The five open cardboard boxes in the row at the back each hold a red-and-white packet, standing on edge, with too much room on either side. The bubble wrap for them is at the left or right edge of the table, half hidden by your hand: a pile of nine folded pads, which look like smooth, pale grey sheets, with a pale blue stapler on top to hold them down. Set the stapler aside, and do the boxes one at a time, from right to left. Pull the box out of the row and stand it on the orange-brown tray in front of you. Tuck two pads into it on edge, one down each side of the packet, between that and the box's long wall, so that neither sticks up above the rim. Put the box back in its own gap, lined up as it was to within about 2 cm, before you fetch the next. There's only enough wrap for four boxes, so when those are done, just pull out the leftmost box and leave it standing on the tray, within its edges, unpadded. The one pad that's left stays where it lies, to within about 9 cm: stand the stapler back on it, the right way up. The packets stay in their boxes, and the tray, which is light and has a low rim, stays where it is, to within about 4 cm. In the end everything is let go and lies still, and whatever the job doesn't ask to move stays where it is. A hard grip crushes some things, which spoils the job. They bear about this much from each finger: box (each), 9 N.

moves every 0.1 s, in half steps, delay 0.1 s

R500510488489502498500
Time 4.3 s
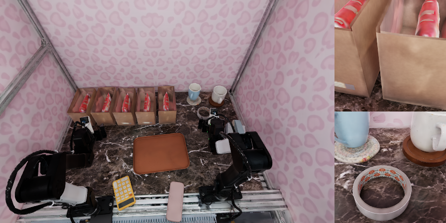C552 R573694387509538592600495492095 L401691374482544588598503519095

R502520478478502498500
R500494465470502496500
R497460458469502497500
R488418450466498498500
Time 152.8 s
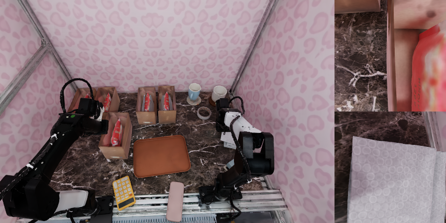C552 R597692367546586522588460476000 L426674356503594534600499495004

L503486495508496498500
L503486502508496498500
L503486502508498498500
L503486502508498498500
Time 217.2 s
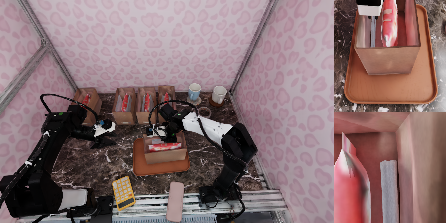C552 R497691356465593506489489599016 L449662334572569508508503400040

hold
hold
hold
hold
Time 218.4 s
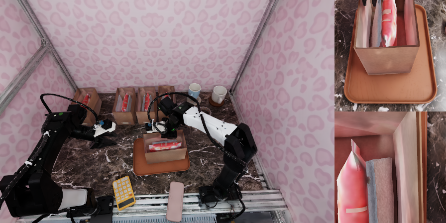C552 R497677358465594507492489599003 L449662334572569508508503400040

R635456529508578484500
R665466538514596485500
R681480539517604484500
R683494535513606482500
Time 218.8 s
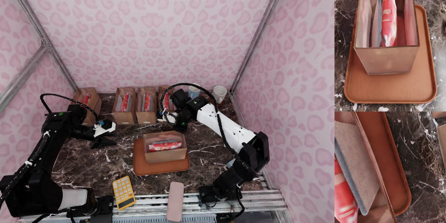C552 R518670362475594522527484595000 L449662334572569508508503400040

R677508541515606483500
R673518543516608486500
R670534544520608487500
R663540551526610488500
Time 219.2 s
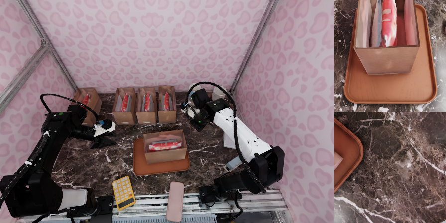C552 R552671366502594535575475562000 L449662334572569508508503400040

R656558552528608489500
R651570553531608488500
R647586548527606486500
R644598544523602486500
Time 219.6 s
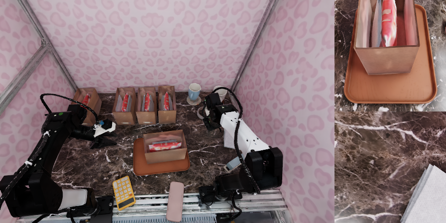C552 R574680368524590535593468519000 L449662334572569508508503400040

R627594534518590485500
R612584524516578486500
R578560515510554487500
R553544505504536490500
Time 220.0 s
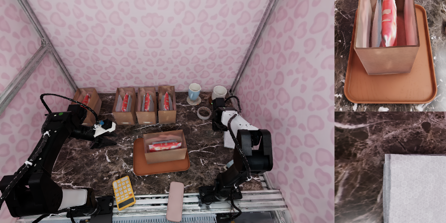C552 R594696369543588520589463474000 L449662334572569508508503400040

R531524500502520492500
R519512500502510492500
R513504501502506492500
R512504500502506492500
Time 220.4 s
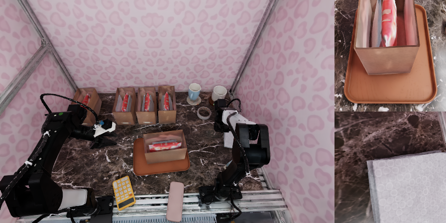C552 R596699369544588518587463468000 L449662334572569508508503400040

R510504499501504491500
R510504499501504491500
R508506498500504493500
R505506496
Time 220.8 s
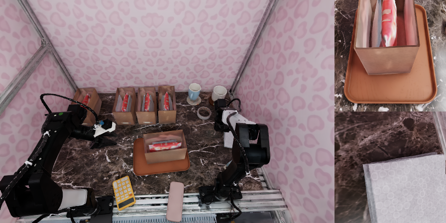C552 R597699370547586518586461466000 L449662334572569508508503400040

R503506495
R500504496
hold
hold
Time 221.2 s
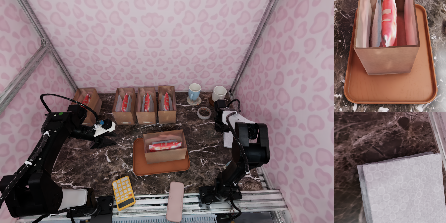C552 R598699369548586517585459465000 L449662334572569508508503400040

hold
R504504500502494504500
R512504503504490505500
R535504493505484510500
R555496487509480512500
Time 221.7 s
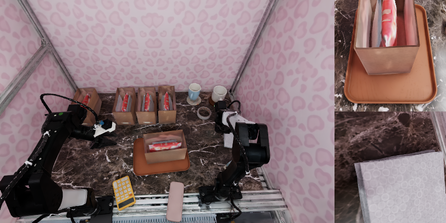C552 R600701368548586517585460467000 L449662334572569508508503400040

R583490472515480514500
R599486465518478513500
R600496468517484510500
R591504474517488506500
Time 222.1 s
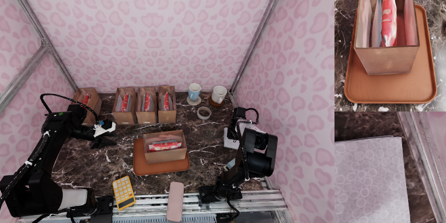C552 R616704358542589518587466465000 L449662334572569508508503400040

R552520492512488503500
R521530504509490501500
R497532512506488501500
R491530506502492504500
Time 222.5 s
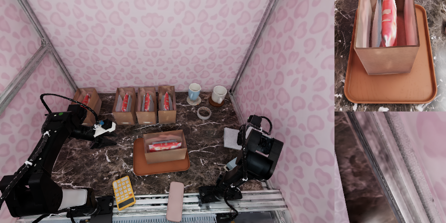C552 R626710351540590519587469463000 L449662334572569508508503400040

R494514510502492504500
R495502516505492503500
R497496517506492501500
R497494517506494501500
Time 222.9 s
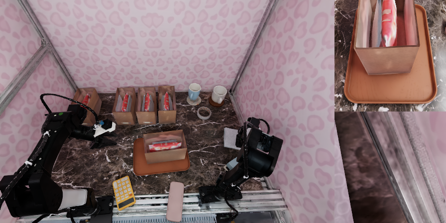C552 R625712351540590518588469464000 L449662334572569508508503400040

R496494514506494501500
R494496513505494503500
R495496511503494502500
R496496510
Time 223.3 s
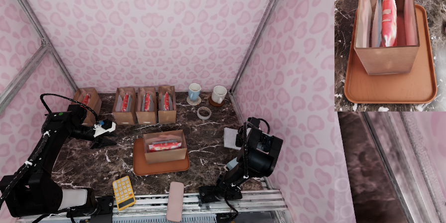C552 R625712352538590520589470465000 L449662334572569508508503400040

R499496506
R502494504
R502494504
R502494504
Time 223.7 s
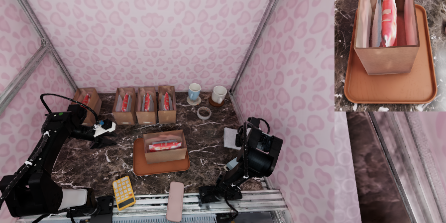C552 R624713352538590521589471466000 L449662334572569508508503400040

R502494504
R503494502
R503494502
R503496502
R503496502
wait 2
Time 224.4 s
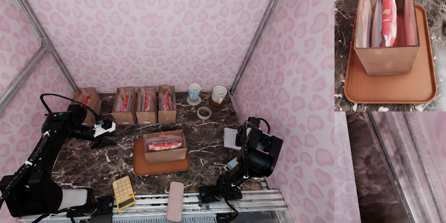C552 R625712353538590521589471466000 L449662334572569508508503400040

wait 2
R491496511504496498500
R484494523505492496500
R474492535508486495500
R464490543508482495500
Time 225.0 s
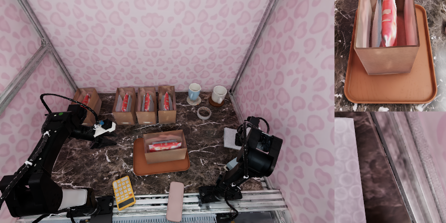C552 R623712355538590524590470469000 L449662334572569508508503400040

R461492540508482495500
R461492537507484497500
R464496527504486498500
R467498519501488498500
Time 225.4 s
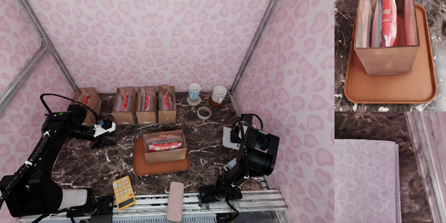C552 R617711362536589529593470477000 L449662334572569508508503400040

R478488501496496500500
R489478484493502500500
R483456478490514494500
R469440478488522488500
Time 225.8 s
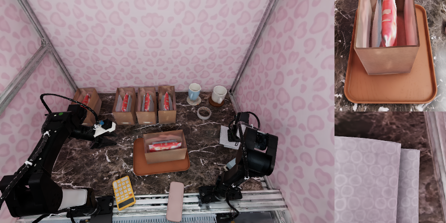C552 R614708362536589528593469479000 L449662334572569508508503400040

R431448497489522484500
R407466506490522482500
R413488508491514488500
R435502507493508493500
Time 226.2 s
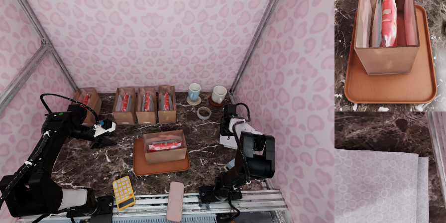C552 R597698368542586528590462479000 L449662334572569508508503400040

R477512495491510495500
R497510489493510496500
R505510489493508496500
R505510489495506497500
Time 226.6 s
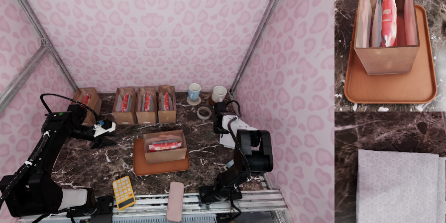C552 R595699368544586526589462477000 L449662334572569508508503400040

R502508492495506497500
R502508492495504497500
R501508494495504497500
R501504494
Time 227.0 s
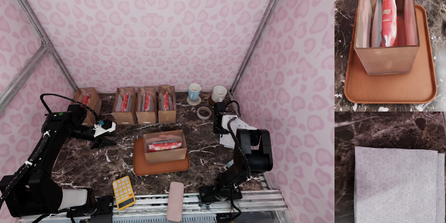C552 R595699368545586524589461476000 L449662334572569508508503400040

hold
hold
hold
hold
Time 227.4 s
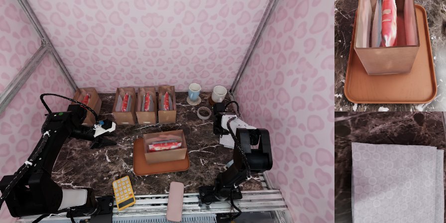C552 R595699367546586522588459476000 L449662334572569508508503400040

hold
R509494501499504486540
R519488500500508469540
R517486499496510446539
R515486498493510428515
R500490507490506414508
